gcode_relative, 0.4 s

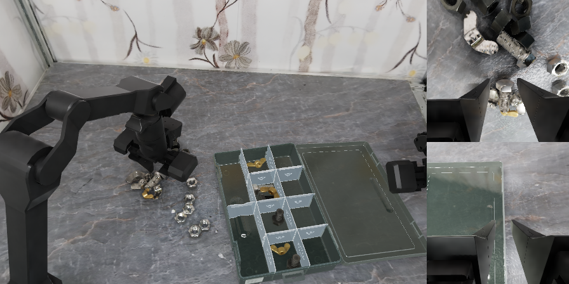R 345 -380 65, 47 24 -85, 24 -96 -14, 22. L 348 165 22, 1 0 -100, -41 -91 0, 39. Camera -120 2 701, 64 5 -76, 8 -100 0

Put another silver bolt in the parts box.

T1 G91 G1 X0.0 Y0.0 Z0.0 A0.0 B0.0 C0.0 S22.7
T2 G91 G1 X-0.3 Y-0.8 Z-1.1 A0.1 B0.2 C-0.2 S18.2
